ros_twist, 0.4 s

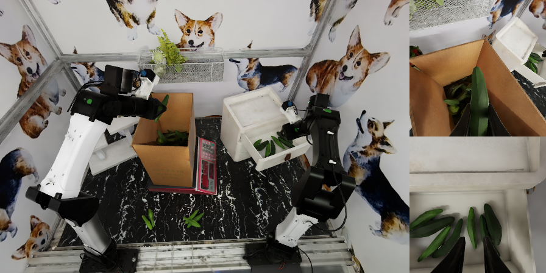R 404 -408 247, 54 14 -83, 31 -95 5, 27. L 396 92 410, 61 -51 -61, -51 -84 19, 22. Camera -122 -47 854, 65 -2 -76, -4 -100 -1

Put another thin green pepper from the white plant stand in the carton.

right_twist: {linear: {x: -0.001, y: 0.002, z: -0.001}, angular: {x: 0.01, y: 0.00, z: -0.01}}
right_gripper: {position: 0.026}
left_twist: {linear: {x: 0.001, y: 0.001, z: -0.001}, angular: {x: 0.00, y: 0.01, z: 0.01}}
left_gripper: {position: 0.018}
